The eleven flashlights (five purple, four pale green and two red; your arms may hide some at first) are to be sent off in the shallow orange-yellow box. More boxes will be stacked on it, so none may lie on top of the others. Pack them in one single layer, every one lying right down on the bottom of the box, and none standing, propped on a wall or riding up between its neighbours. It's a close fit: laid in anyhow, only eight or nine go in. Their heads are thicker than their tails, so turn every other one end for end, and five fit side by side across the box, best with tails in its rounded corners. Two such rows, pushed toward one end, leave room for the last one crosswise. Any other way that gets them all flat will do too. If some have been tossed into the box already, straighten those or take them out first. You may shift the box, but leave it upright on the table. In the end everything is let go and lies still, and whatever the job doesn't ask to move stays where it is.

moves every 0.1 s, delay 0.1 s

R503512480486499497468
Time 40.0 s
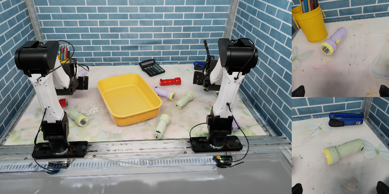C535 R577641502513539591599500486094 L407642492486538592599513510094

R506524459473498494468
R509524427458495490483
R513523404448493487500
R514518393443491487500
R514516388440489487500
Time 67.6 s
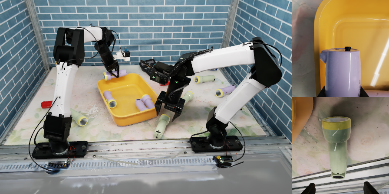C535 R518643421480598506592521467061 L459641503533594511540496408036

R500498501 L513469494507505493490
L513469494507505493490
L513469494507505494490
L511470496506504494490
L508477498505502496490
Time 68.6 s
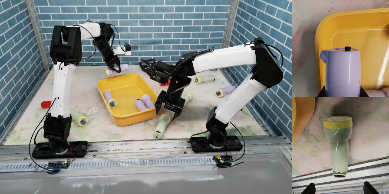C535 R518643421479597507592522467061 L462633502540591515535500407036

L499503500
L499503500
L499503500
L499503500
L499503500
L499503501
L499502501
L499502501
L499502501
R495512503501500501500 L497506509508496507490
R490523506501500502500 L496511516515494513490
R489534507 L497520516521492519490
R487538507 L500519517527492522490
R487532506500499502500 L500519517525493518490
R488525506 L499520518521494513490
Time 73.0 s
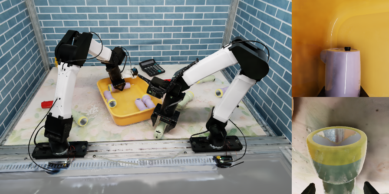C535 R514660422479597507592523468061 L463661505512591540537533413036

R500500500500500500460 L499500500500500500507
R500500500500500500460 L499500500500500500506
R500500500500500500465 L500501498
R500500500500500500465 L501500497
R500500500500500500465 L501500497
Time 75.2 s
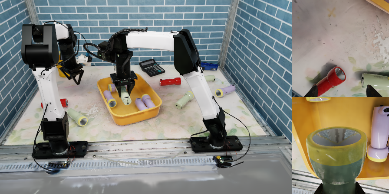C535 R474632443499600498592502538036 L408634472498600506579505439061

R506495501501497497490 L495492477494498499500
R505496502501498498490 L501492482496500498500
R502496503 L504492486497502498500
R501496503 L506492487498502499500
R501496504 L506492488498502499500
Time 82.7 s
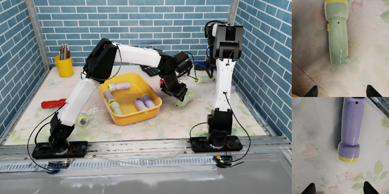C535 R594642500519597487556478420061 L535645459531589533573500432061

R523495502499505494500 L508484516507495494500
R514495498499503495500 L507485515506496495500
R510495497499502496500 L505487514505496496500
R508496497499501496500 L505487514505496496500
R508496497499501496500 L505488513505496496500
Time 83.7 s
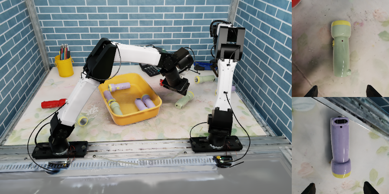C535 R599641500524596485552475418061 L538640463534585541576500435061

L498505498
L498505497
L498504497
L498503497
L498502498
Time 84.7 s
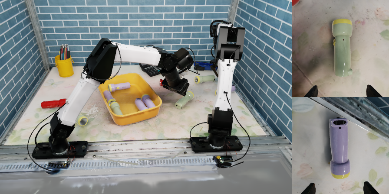C535 R599641500524596485551474418061 L537641463533585540577501436061

hold
L508512506500501499500
L514522514501501498500
L520536521
L523542527501501497500
L521532525501501496500
L520520522502501496500
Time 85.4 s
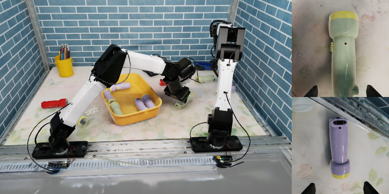C535 R599641500524596485551474418061 L541658469529587539577502436061

L517507515502502495500
L516499511503502495500
L512496507502502495500
L509495506502502496500
L508494505501502496500
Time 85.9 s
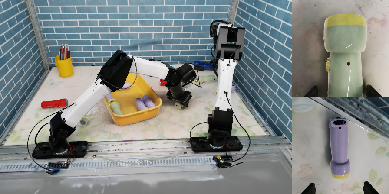C535 R599641500524596485551474418061 L544663471531587539577502436061

L507494505501501497500
L507494505501501497500
L506494505501501497500
L504496503
L502498502
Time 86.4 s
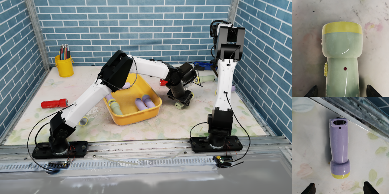C535 R599641500524596485551474418061 L545662472532586539576501435061

L502498502
L501498501
L501499500
hold
L500499500501500500460
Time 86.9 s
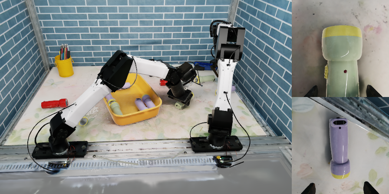C535 R599641500524596485551474418061 L545661472533586539576500435061

L500499500500500500460
L500499500500500500460
L499499500500500500465
L500500500500500500465
L499500500500500500465
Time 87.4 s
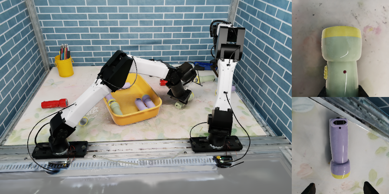C535 R599641500524596485551474418061 L546661473534586539576500435036

L497486497
L495473495
L484455492499497502490
L474437490498494503490
L459419493500485501490
L450406498503476498490
L434415502505467497490
L419437503505461499490
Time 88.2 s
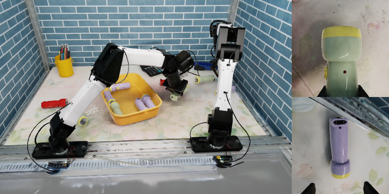C535 R599641500524596485551474418061 L534639470527586542585500447036

L406469502504458502490
L402488502504456504490
L402495502507456503490
L405491503510456501490
L407487503515458499490
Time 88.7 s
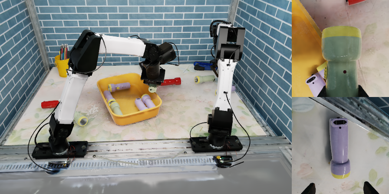C535 R599641500524596485551474418061 L500636470499587550600505493036

L410484504518460498490
L419485503518465499490
L430486503517470499490
L449488503514478500490
L463490501511485501490
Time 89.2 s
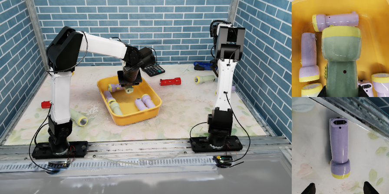C535 R599641500524596485551474418061 L472636470478580556594503533036

L477489501509491501490
L484489500507494501490
L487488499506496502490
L487488499506496502490
L487488499505497502490
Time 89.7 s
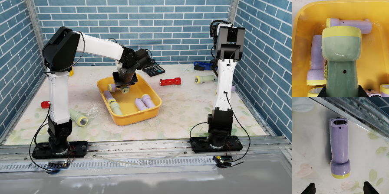C535 R599641500524596485551474418061 L470636471475578557592501538036

L487488498505497502490
L489490499504498502490
L492494499502498502490
L495500499
L497503499
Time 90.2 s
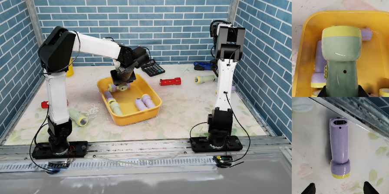C535 R599641500524596485551474418061 L467632471474575561591499541036

L498503499
L499503499
L500503499
L501503499
L501503499
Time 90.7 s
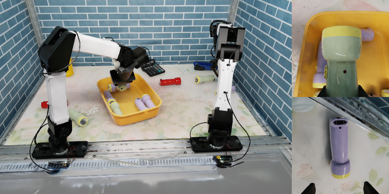C535 R599641500524596485551474418061 L467632471473575561591500541036

L501502500
L501502500
L501502500
L501502500
L501502500
L501502500
R508514503501499500500 L500517505494502497490
R516529506502498500500 L499531510487503494490
R523544503 L494543516486502493490
R526553499 L495547519487502492490
R520548498499499500500 L502545511492503493490
R513539498499498500500 L508540506496504494490
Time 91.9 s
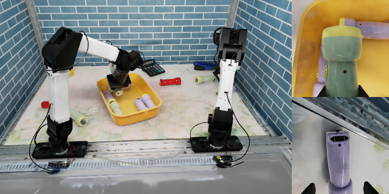C535 R606653500524596485551475417061 L461645475472583549590504544036

R507525499 L512531502499504494490
R504516498 L512524503500503495490
R503509498 L512520503501503495490
R503506497 L510520502500503496490
R503505496 L508521499499503497490
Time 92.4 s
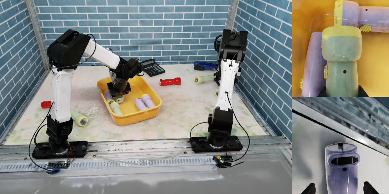C535 R608660501524596487551476418061 L462656477476584549590501543036

R502505494 L507519497498503498490
R502505494 L506514496498502498490
R501505494 L504510495498502499490
R501504494 L503508494497502499490
R501502496 L503507494497502500490
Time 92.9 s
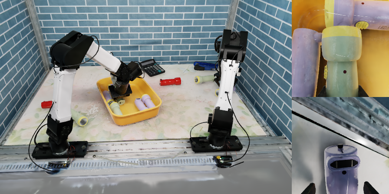C535 R608661500524596486552475418061 L463659477478584550591499542036

R500501498 L503507494497502500490
L503507494497502500490
L501506494497502500490
L500505495
L499503496
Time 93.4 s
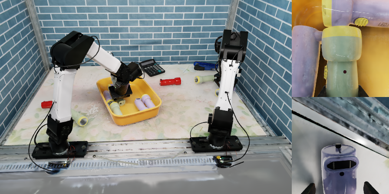C535 R608661500524596486552475419061 L463660477479584549591499542036

L499502497
L499502497
L499502497
L499502497
L499502497
L498502497
L498502497
L498502497
L498502497
L498502497
R501500499500500500460 L499502497499500500514
R501500499500500500460 L499502497499500500507
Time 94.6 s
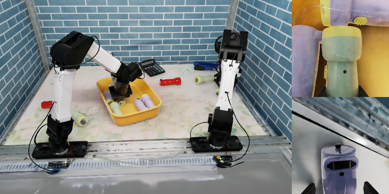C535 R608661500524596485552475419043 L463661477479584549591499541036

R500500500500500500460 L498502497499500500506
R500500500501500500465 L497499499
R500500500501500500465 L499499500
R500500500501500500465
hold
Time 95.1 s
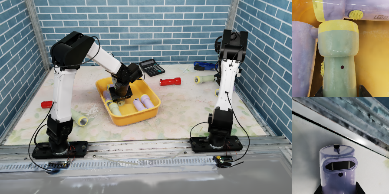C535 R608662499524596485552475419036 L464661476479585548592500539043

R498486499500500500490 L499489499500498500500
R495472498 L499480498499499501500
R478459499501494504490 L496463495498499502500
R463446501503489506490 L495445496499499502500
R440442503507482509490 L485431493494517505500
R422442503510476511490 L474426489487534508500
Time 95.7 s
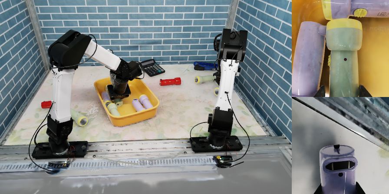C535 R601655498522596484559474423036 L460654471475588541592508538042

R413453499511473512490 L456438491482549510520
R411466493510472513490 L447452495481557510520
R413476492509472512490 L443467500482562509511
R414480495511472512490 L443476501483565508500
R414479498513472511490 L441485501483567506500
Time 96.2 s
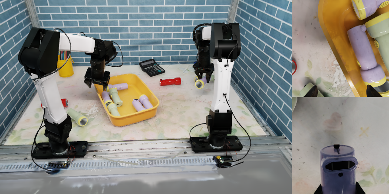C535 R568644494514599499585488449036 L435638466483595526596522482062

R414477499515472511490 L438489501484569504500
R412473502517472510490 L433488501486571502500
R411471504518472510490 L430486502487573500500
R410473504518472509490 L425486507490573498500
R411476501517472508490 L420488512492573497500
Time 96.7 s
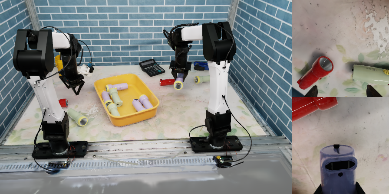C535 R534640490504599515599499484036 L408639460491599506566510425062

R412475500517472507490 L423500511493564495500
R413473501518472506490 L429511507494556493500
R413472504520473505490 L450513510498542495500
R412473506520473505490 L472510515504530497500
R420479505518477504490 L490498521509521500500
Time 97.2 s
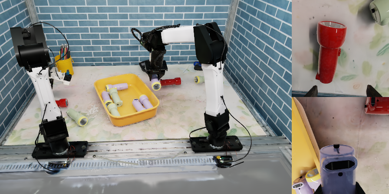C535 R505636485493596528598502519036 L384645457501600492525492404062

R429481504516480503490 L493493524511513501500
R448481505513486503490 L494493523510508501500
R461480507511490504490 L495492522510505502500
R475481509508495504490 L495492522510503502500
R483482510507497505490 L494492522510503502500
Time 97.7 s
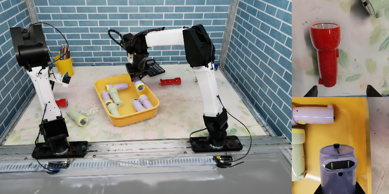C535 R485635482486592536591498541036 L384645458501600492512492401062

R486484509506498505490 L494492520509502502500
R487486508505498505490 L495493516507501501500
R487486507505499505490 L497495510504501501500
R487486507505499505490 L499498504
R488486506504499505490
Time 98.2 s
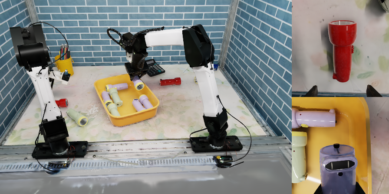C535 R484634483485591538591497542036 L383644463500600500510500401062

R490489505503499504490
R494494503
R497499501
R499501499
hold
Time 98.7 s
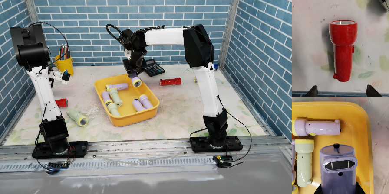C535 R481631485482589541590499543036 L382643463500600501510501400062

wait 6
R509510502495501491490 L500513500
R517521504490502481490 L499527501501500501500
R519532513486503473490 L501540499
R525542517483504467490 L502549496499500500500
R524547516484504471490 L501542498
R526548513486504476490 L499533500500500500500
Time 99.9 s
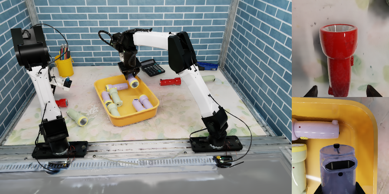C535 R477639492498595532590487542036 L383654462500600499510499400062

R528537503489503482490 L499522502
R524523499493502488490 L499517502502500501500
R519515497496501492490 L500512500
R515513500499501495490 L501510497
R515518501499501496490 L501507497
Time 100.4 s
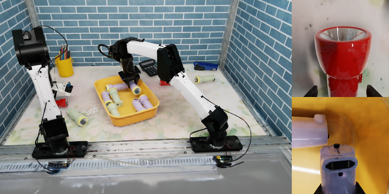C535 R480653494513597523588478542036 L383659463500600501510501400062

R514517502499501497490 L502507496
R512510502500501498490 L502507496
R511505503 L502507495
R511501501 L502505496
R511501501 L501503498
